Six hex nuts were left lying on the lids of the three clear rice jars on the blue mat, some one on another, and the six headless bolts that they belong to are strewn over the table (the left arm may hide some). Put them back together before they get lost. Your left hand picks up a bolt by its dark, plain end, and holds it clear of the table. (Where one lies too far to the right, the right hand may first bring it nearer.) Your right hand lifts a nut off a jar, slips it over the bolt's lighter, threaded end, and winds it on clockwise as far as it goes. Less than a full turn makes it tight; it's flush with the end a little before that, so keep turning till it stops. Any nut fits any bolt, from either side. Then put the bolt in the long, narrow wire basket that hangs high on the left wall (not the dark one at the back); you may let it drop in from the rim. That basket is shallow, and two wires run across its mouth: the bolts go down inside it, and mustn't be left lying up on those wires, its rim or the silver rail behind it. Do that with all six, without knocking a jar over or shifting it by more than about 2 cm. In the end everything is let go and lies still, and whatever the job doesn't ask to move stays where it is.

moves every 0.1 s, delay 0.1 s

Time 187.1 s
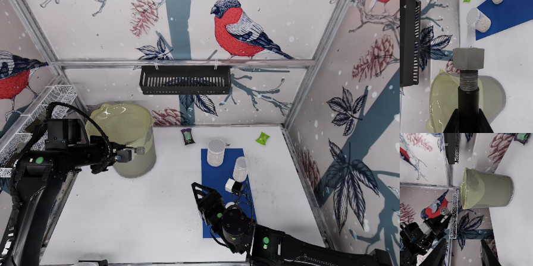C548 R497646323441512580514599495041 L435629351541562566505571430021

R502516499499501495500 L431462509494461501490
R501512500499501496500 L429467509494460500490
R502510500499501497500 L427471507494460499490
R501507501 L422491499490457498490
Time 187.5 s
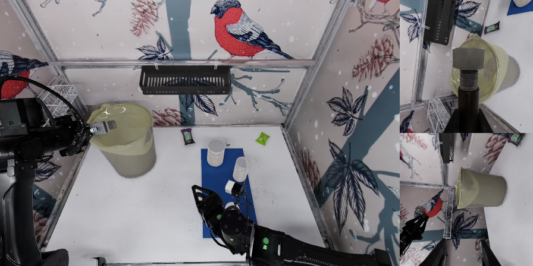C548 R497649323442515580518598494041 L416610355515559579530574440021

R501505501 L418508493487454496490
R501503500 L412532485482450494490
L409543481480447493490
L406546479481446494490
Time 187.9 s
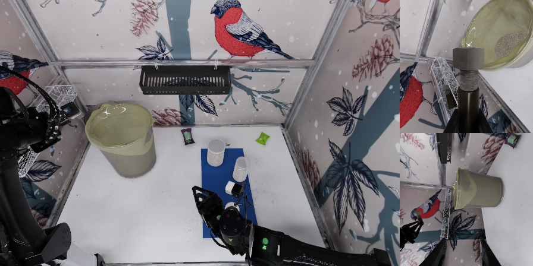C548 R497650323442516580519598494041 L393610351484566574559566453021

L405546478483446495490
L408545480485450497490
L412543481486454498490
L426538486488466500490
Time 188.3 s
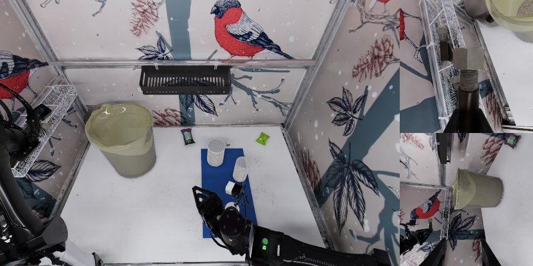C548 R497650323442516580519598494041 L368621345459577550580556479021

L437533490489475501490
L455525494492485502490
L466517498494491503490
L476512500495494503490
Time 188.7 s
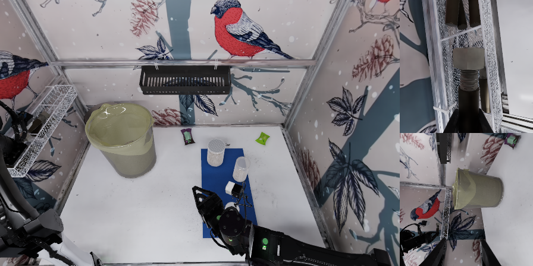C548 R497650323442516580519598494041 L355629342454581537584553489021

L480509501496496503490
L482509501496496503490
L483507500496496504490
L483507500496496504490
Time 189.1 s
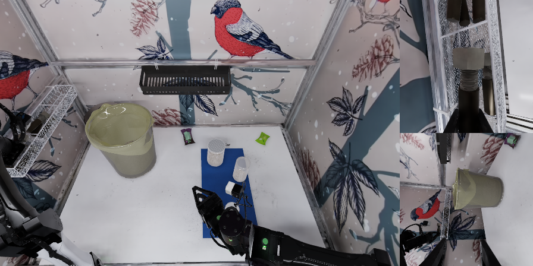C548 R497650323442516580519598494041 L354629342454581536585552490021

L484507500496496504490
L485508500496497503490
L489507500496498502490
L493504500497499501490
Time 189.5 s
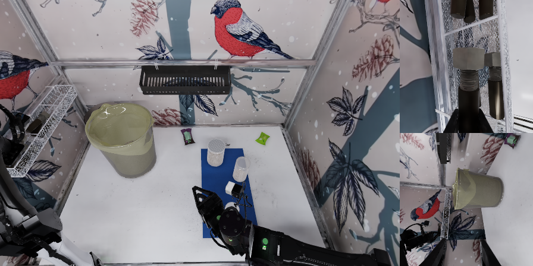C548 R497650323442516580519598494041 L351631343451581533584554491021

L498500499
L501498499
L502495498
L503495498
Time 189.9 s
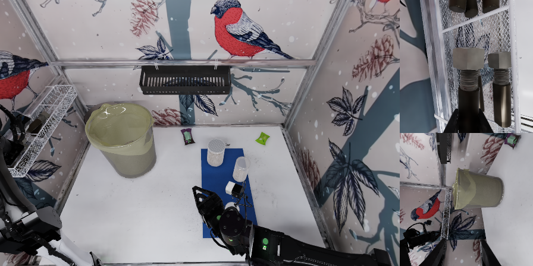C548 R497650323442516580519598494041 L350632343451581531584554490021

L503496498
L503499498
L503500498
L503500498
L502500498
L502500498
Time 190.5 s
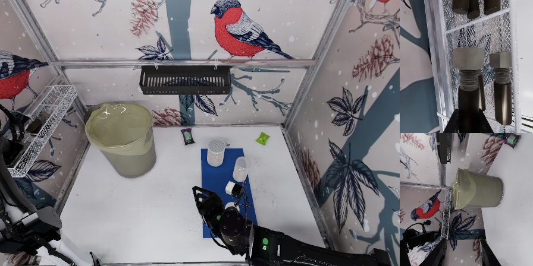C548 R497650323442516580519598494041 L350631343450581532583555491021

L502499499
L502499499
L501499500
L501498500
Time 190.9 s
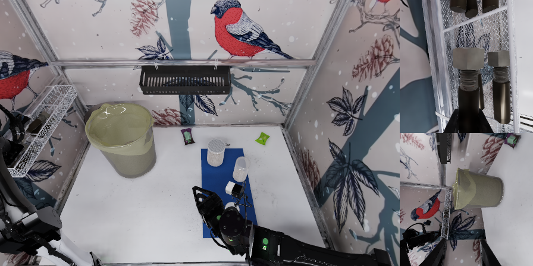C548 R497650323442516580519598494041 L350632343451581531583554490021

hold
L501498500501500501522
L500499500501500501522
L500499500501500501520
L500504500
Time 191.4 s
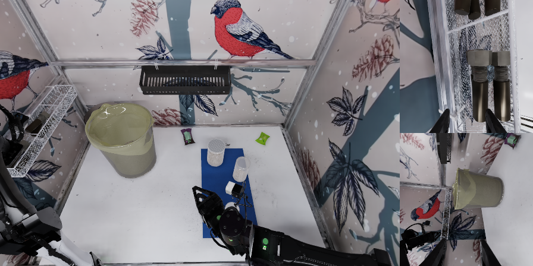C548 R497650323442516580519598494041 L350629342449579534582557492042

L499510501497500497500
L499512502496500497500
L499511502497500497500
L502506502498500498500
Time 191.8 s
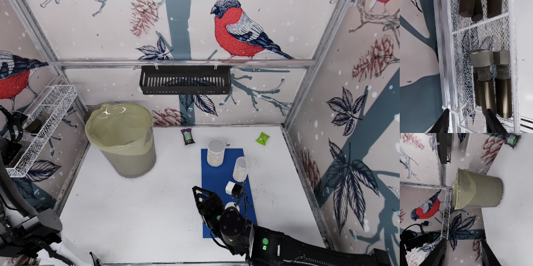C548 R497650323442516580519598494041 L350629342449579534582557492042

L505501501499500499500
L514490501502500501500
L522480500505499503500
L539477500507499503500
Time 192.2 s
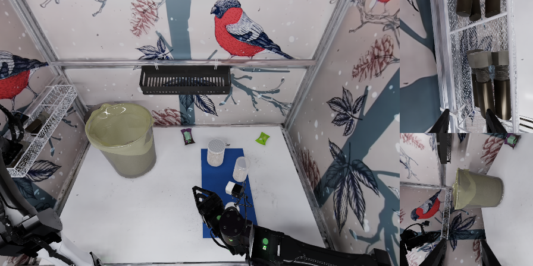C548 R497650323442516580519598494041 L352629343449579534582557492042

L551476497508498502500
L558484492507497501500
L557493489505496499500
L542501489502495499500
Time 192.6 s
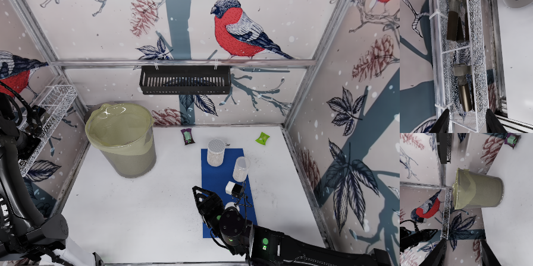C548 R497650323442516580519598494041 L371624345449576541581558492042

L528503492502494499500
L512502492501493500500
L504500492501494500500
L501495492501496501500
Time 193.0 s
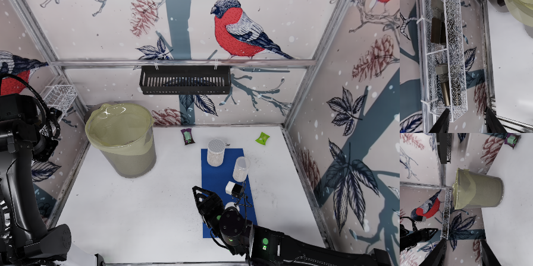C548 R497650323442516580519598494041 L377626345449576540582557494042

L501495492501497501500
L501495492
L502495493
L502495494
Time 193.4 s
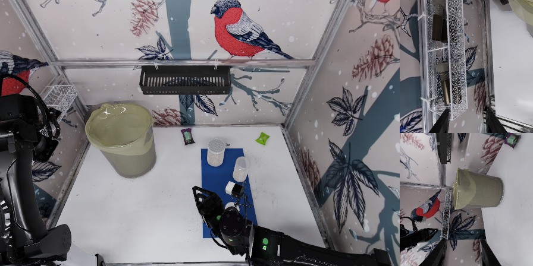C548 R497650323442516580519598494041 L377626344448576539582558496042

L502495495
L501496497
L500497499
hold
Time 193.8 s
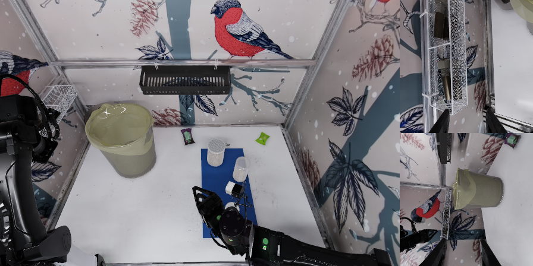C548 R497650323442516580519598494041 L377625343447576539581558497042

hold
hold
hold
hold
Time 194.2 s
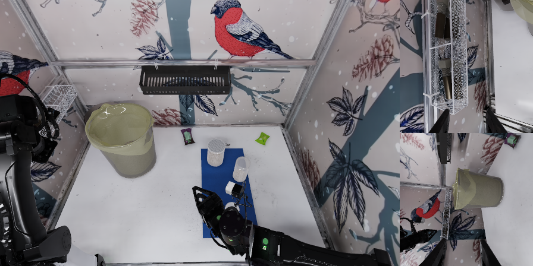C548 R497650323442516580519598494041 L377624343447575539581558497042

hold
hold
hold
hold
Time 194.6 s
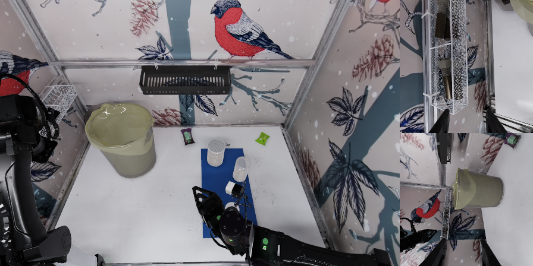C548 R497650323442516580519598494041 L377624343447575539581558497042

hold
hold
hold
hold
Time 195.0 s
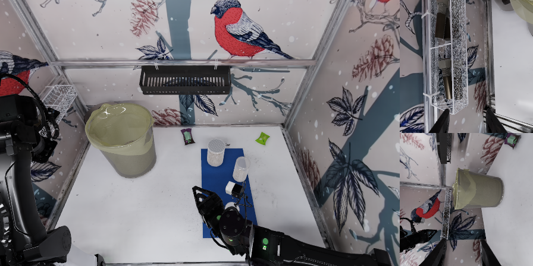C548 R497650323442516580519598494041 L377624343447575539581558497042

hold
hold
hold
hold
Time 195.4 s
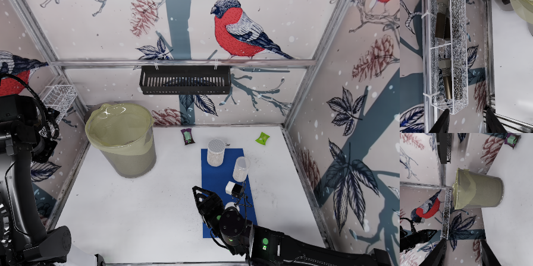C548 R497650323442516580519598494041 L377624343447575539581558497042

done
